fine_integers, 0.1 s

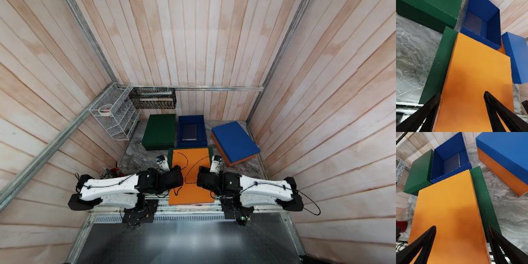R 154 -110 202, 73 22 -64, -7 -92 -39, 90. L 149 89 203, 68 -14 -72, 22 -90 38, 74. Camera -118 -50 874, 64 -1 -77, -1 -100 0
15378,-10967,20195,-25586,3176,-11022,9011,14870,8904,20291,26326,5006,9954,7413

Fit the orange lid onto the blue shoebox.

15379,-10966,20198,-25581,3189,-11019,9080,14794,9298,20192,26455,5042,10036,7433
